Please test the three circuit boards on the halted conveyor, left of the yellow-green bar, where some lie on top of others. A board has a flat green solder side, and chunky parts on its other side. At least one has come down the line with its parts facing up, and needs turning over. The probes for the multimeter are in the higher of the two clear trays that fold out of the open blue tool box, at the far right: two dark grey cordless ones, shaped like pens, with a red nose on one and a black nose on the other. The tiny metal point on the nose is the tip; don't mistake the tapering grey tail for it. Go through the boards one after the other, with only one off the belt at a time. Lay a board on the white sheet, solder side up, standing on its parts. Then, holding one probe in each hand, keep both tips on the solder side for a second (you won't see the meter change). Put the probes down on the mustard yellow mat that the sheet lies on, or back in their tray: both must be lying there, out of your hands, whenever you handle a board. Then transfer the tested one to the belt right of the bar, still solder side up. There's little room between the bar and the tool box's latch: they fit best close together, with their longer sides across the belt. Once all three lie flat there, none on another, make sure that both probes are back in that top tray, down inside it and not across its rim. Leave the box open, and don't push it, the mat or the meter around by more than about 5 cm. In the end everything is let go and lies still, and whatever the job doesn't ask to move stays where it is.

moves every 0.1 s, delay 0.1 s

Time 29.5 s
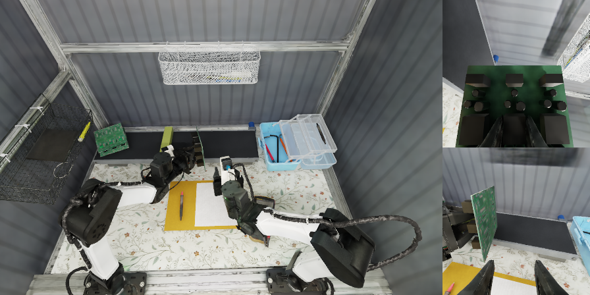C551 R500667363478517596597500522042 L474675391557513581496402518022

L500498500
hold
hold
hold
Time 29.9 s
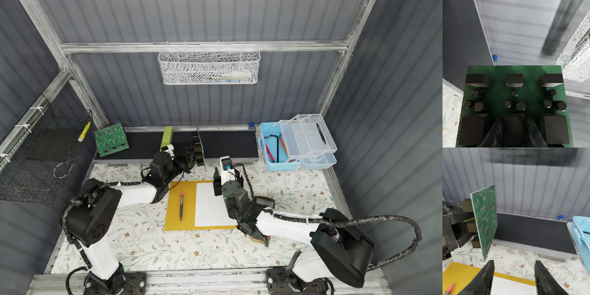C551 R500667363478517596597500522042 L474674391557513581496402518022

hold
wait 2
R487497503501501502500
R475495507501503504500
R461495510501501505500
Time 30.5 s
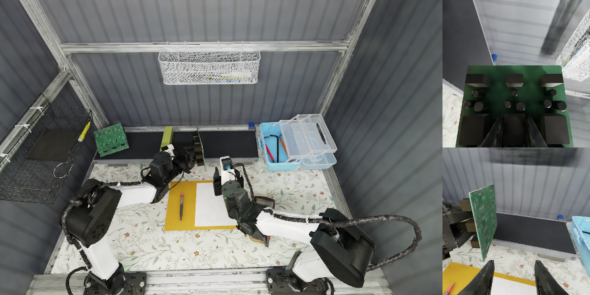C551 R500668363479518596598499521042 L474674391557512581496402518022

R451494509501499505500
R456496514502497505500
R462498520502496505500
R474501523501497503500
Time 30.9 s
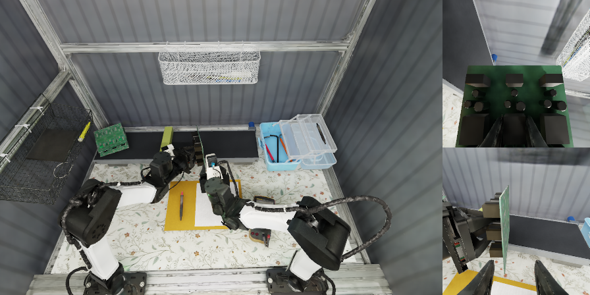C551 R487669367478518596598500522042 L474674391557512581496402518022

R480501523501497502500
R488499520501498502484
R490498516501498502484
R491499511501498502491
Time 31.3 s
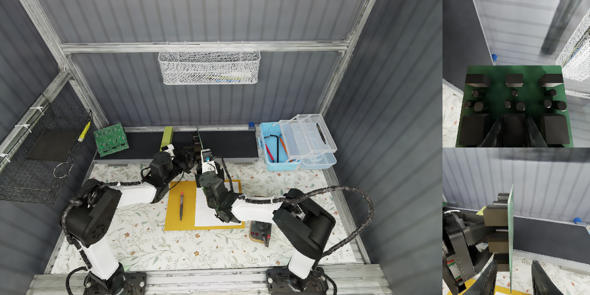C551 R484671373478519596598500522031 L474674391557512581496402518022

R491499509501499501500
R492498507
R492497506
R492497505
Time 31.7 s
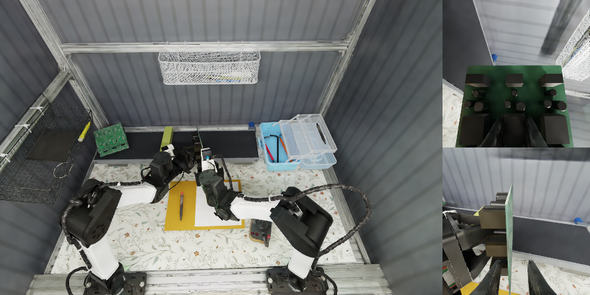C551 R484671375479519596598500522026 L474674391557512581496402518022

R492497505
R492497505
R493497504
R494497503
R496498502
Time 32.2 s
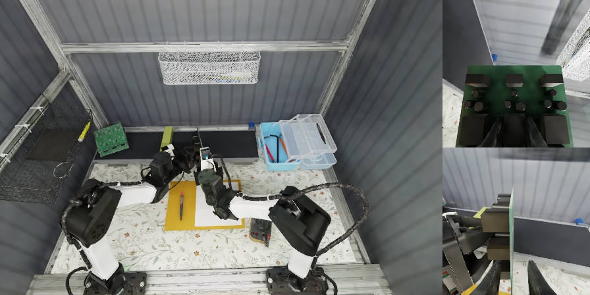C551 R483671375478519596598500522026 L474674391557512581496402518022

R497498501
R498499501
hold
hold
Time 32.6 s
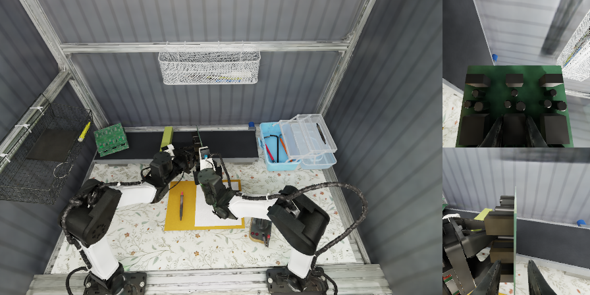C551 R482671376477518596597501523026 L474674391557513581496402518022

hold
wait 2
R501500500500500500474
R501500500500500500474
R500500500500500500490
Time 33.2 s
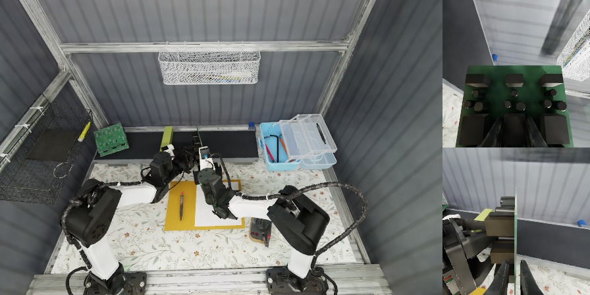C551 R482671376477518596597501523006 L474674391557513581496402518022

hold
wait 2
L500500500500500500514
L500500500500500500512
L500500500500500500510
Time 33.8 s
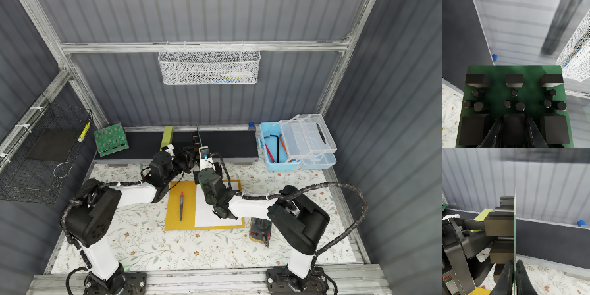C551 R482671376477518596597501523002 L474674391557512581496402518028

hold
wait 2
L489507485498503503500
L478513471497507505500
L460527453496513516500
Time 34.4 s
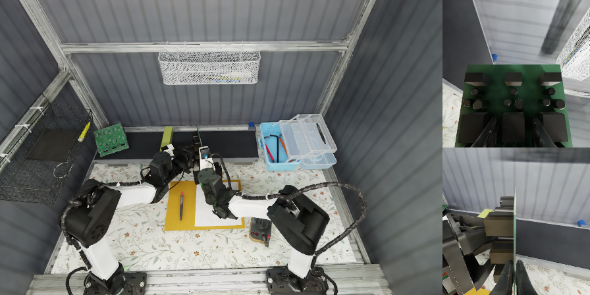C551 R482671376477518596597501523002 L474673389559512580497402518033

L446544445494516527500
R508504491504500487498 L438555440494519540500
R516510483506501473498 L438563435494522549500
R524519472508501460498 L441565435496524555500
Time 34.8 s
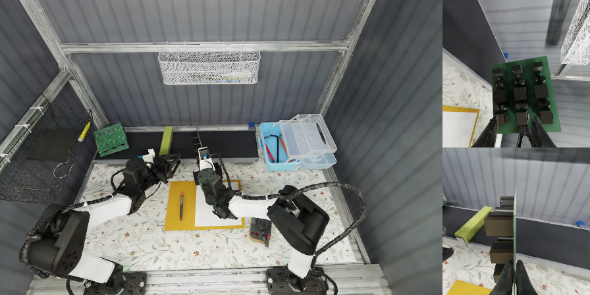C551 R483673375478519596597494524002 L454673376562522576521403512033

R526518463510500453498 L443568434497524558500
R526510459512499452498 L448570437496524560500
R526503460514499452498 L450570438496523561500
R527502461514499453498 L453566441496522560500
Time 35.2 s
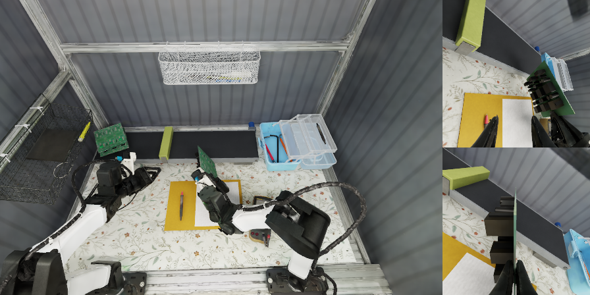C551 R488685364484525595580447528002 L435679363553546571570429494033

R527506461513500452498 L453560445497521558500
R526508462512500453498 L458555450497518552505
R525509463511500455498 L462551456496515546505
R523510467510501460498 L472543464495511534500
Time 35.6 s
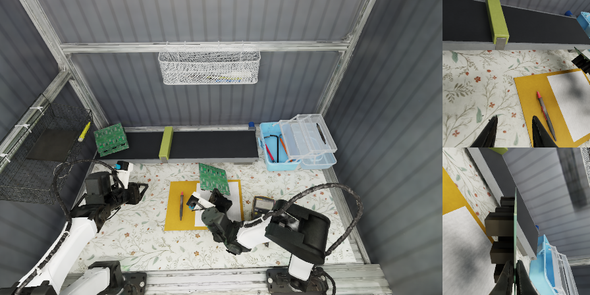C551 R493691350488523597541413525002 L422685352534562571594476475036

R522512471508501464498 L480535472495507524500
R518511476507501472498 L487531478492504514500
R515509480506501479498 L492531482490502508500
R511512488505502489498 L495532484488500504500
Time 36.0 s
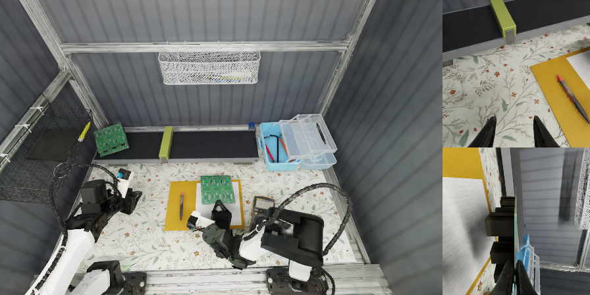C551 R496695341490520598508402520002 L417687348525563573594501467037

R508516494503502497498 L496532484488499502500
R509520498502503499498 L497532484487498501500
R510521498502503499498 L497531485487498500500
R510517498501503499498 L498526487489498500500
